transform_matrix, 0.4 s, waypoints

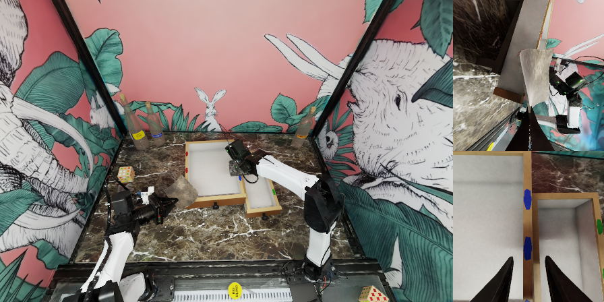R 412 -73 127, 52 1 -86, 1 -100 0, 47. L 261 201 152, 51 -81 -29, 28 -16 95, 0. Camera -96 69 869, 64 -10 -77, -10 -99 5
right matrix: 0.855 0.014 0.518 0.412 0.011 -1.000 0.008 -0.073 0.518 -0.002 -0.856 0.127; gripper: 0.047
left matrix: 0.815 0.277 0.510 0.261 0.562 -0.162 -0.811 0.201 -0.142 0.947 -0.288 0.152; gripper: 0.000

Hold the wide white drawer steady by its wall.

right matrix: 0.855 0.016 0.518 0.411 0.013 -1.000 0.009 -0.071 0.518 -0.002 -0.856 0.127; gripper: 0.005
left matrix: 0.819 0.276 0.503 0.261 0.555 -0.160 -0.816 0.200 -0.145 0.948 -0.285 0.143
